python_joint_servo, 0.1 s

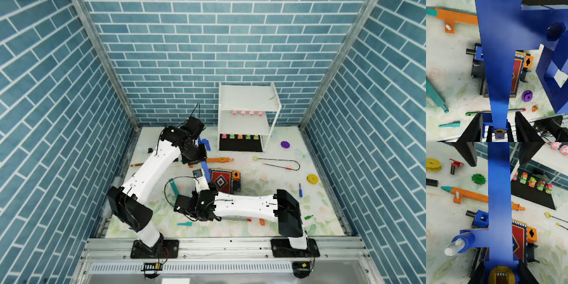R joints 78 116 99 -63 59 56, 225 73 177, 85 -9 -51, 10 -94 33, 32. L joints -30 96 104 -78 8 -40, 302 105 244, 22 -28 -93, 11 -94 31, 37. Camera -122 58 892, 63 -1 -78, -1 -100 0
right.servo_j([1.369, 2.028, 1.727, -1.105, 1.031, 0.978])
right.gripper.move(0.032)
left.servo_j([-0.519, 1.668, 1.807, -1.365, 0.135, -0.694])
left.gripper.move(0.037)

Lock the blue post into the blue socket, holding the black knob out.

right.gripper.move(0.000)
left.servo_j([-0.528, 1.660, 1.741, -1.286, 0.125, -0.708])
